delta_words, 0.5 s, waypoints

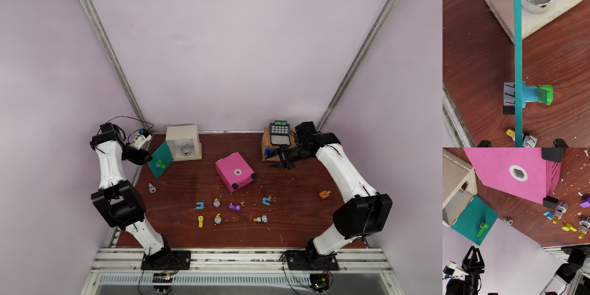R 199 626 442, -74 66 14, 26 47 -84, 30. L -368 657 501, 23 86 45, 88 1 -47, 44. Camera 873, -1 77 64, 100 2 0

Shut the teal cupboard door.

R right 0 close 1 L right 4 up 1 near 5 tipnear 1 tipright 1 close 1
